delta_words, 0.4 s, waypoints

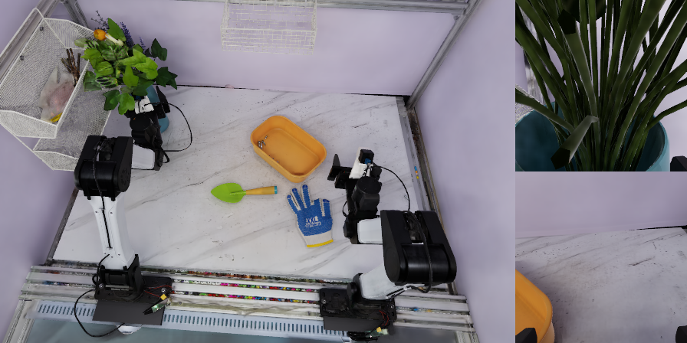R 289 791 485, 8 18 98, 100 3 -9, 88. L -359 743 705, -28 -15 95, 96 2 29, 88. Camera 915, 1 87 49, 100 -1 0

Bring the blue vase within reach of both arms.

L left 2 down 7 away 2 tipnear 1 cw 1 tipright 1
